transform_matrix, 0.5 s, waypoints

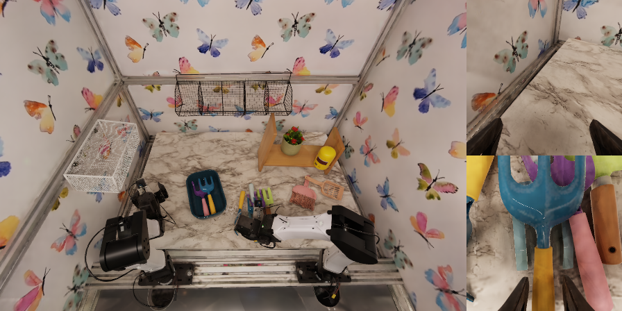R 168 -59 38, 44 -1 -90, -1 -100 0, 35. L 325 425 101, 85 43 -30, 45 -89 2, 93. Camera -110 51 902, 62 -1 -79, -1 -100 0
right matrix: 0.899 -0.011 0.438 0.168 -0.009 -1.000 -0.008 -0.059 0.438 0.003 -0.899 0.038; gripper: 0.035
left matrix: 0.260 0.455 0.852 0.325 0.150 -0.891 0.430 0.425 0.954 0.016 -0.299 0.101; gripper: 0.093

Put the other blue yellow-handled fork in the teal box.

right matrix: 0.900 -0.013 0.436 0.169 -0.008 -1.000 -0.014 -0.057 0.436 0.009 -0.900 0.026; gripper: 0.036
left matrix: 0.258 0.455 0.852 0.325 0.152 -0.890 0.429 0.425 0.954 0.018 -0.299 0.101
